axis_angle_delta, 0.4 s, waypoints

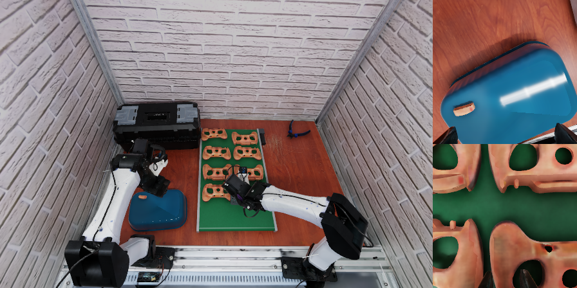R 256 -42 71, 49 3 -87, 6 -100 0, 24. L 216 300 165, 17 -6 -98, -31 -95 0, 80. Camera -110 72 900, 60 1 -80, 6 -100 4

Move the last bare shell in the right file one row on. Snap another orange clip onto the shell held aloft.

right position: 2.0 -7.1 6.1; rotation: 0.12 0.98 -0.17 3.8; gripper: 8.0
left position: 0.0 0.0 0.0
